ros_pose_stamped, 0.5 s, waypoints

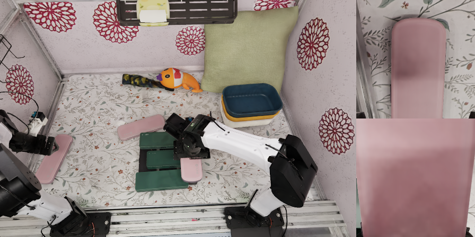R 208 -90 106, 20 0 -98, 0 -100 0, 76. L 268 472 99, 33 -5 -94, -16 -99 0, 92. Camera -139 -30 838, 57 -2 -82, -4 -100 0
right_pose: {position: {x: 0.2077, y: -0.0897, z: 0.1056}, orientation: {x: 0.995, y: 0.000, z: 0.100, w: 0.001}}
right_gripper: {position: 0.0758}
left_pose: {position: {x: 0.2682, y: 0.4720, z: 0.0987}, orientation: {x: 0.982, y: -0.082, z: 0.168, w: 0.012}}
left_gripper: {position: 0.0919}

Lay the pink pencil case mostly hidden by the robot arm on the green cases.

right_pose: {position: {x: 0.2077, y: -0.0907, z: 0.0635}, orientation: {x: 0.995, y: -0.003, z: 0.099, w: 0.003}}
right_gripper: {position: 0.0884}
left_pose: {position: {x: 0.2625, y: 0.4744, z: 0.0327}, orientation: {x: 0.991, y: -0.084, z: 0.100, w: 0.005}}
left_gripper: {position: 0.0932}
